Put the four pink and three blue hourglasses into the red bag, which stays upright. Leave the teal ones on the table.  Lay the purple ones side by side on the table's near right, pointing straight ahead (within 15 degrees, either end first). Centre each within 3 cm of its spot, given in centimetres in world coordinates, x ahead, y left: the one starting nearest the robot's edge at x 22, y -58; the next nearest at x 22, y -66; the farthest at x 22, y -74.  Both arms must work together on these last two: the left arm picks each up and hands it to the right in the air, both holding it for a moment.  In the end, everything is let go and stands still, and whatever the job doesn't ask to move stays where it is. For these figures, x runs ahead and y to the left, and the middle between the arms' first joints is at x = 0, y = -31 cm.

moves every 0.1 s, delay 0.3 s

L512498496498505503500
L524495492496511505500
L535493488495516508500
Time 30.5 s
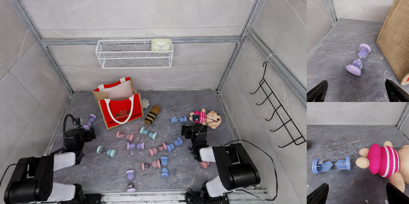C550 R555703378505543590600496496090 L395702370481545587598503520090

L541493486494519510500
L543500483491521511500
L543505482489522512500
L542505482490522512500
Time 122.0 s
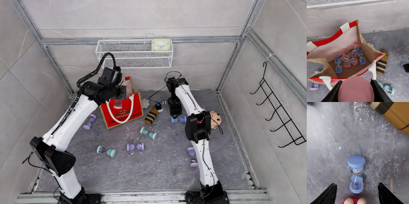C550 R528702396501600498490502599065 L455645391507571570599502487042

L484465524515491492490
L487470522514492493490
L490474522513493493490
L490476521512493494490
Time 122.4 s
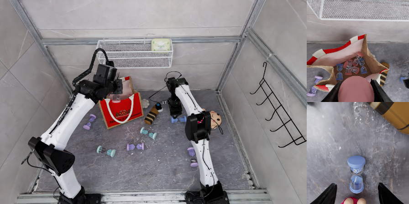C550 R528702396501600498490502599065 L449640397504563577600495498042

L490478520512493494490
L491478519511494495490
L491477518512494495490
L491478518511494495490
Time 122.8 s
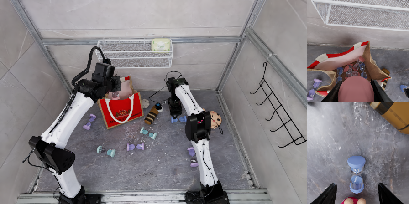C550 R528702396501600498490502599065 L447639401502560580600492503042

L491478517511495495490
L492479514510496496490
L493478512510496496490
L495478510509497497490
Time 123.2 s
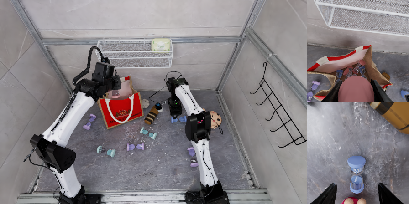C550 R528702396501600498490502599065 L446639404501558581599490506042

L495479509509497497490
L495479509509497497490
L495479509509498497490
L495480508508498498490
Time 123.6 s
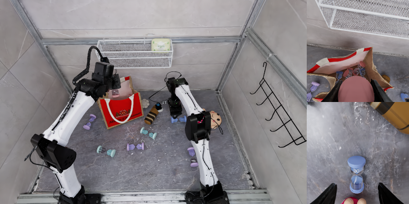C550 R528702396501600498490502599065 L445639405500557582599489508042

L496484505506499498490
L499488502504499499490
L500491500
L500494499
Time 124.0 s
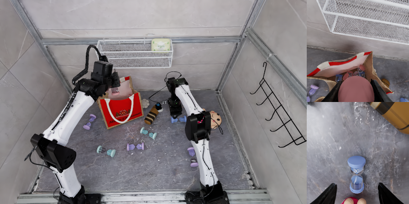C550 R529702396501600498490502599065 L444636407499554584599487509042

L501497499
hold
hold
L501502498
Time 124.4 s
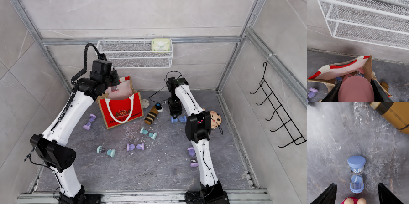C550 R528702396501600498490502599065 L444633407499551586599486509042

L501502498
L500502499
L500502499
L500502499
L500502499
L500502499
L500502499
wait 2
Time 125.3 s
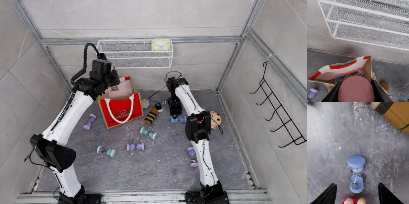C550 R528702396501600498490502599065 L444633407499551586599486509042

hold
R500512499 L503500511
R499524498 L506500522501500501490
R499533499 L510504533
R497534505503499501500 L512515537500500502490
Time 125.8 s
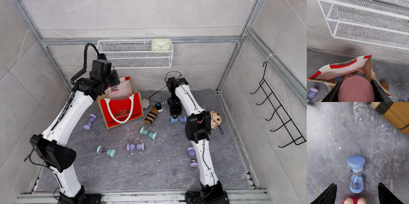C550 R529702395501600498490502599065 L444633407499551586599486509042

R496530509504499502500 L510526535498500503490
R495525510505499502500 L508531532498500504490
R495520510505499502500 L504535522498500504490
R496518508504499502500 L502537514499500503490
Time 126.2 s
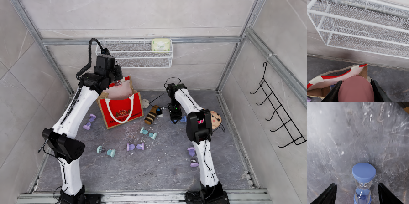C550 R530713392502600494490506599065 L448632417500548588598485509042

R496515507503499501500 L501537508499500502490
R496513505 L500533503
R497510504 L499517500504500499490
R498508501 L499507499506500498490
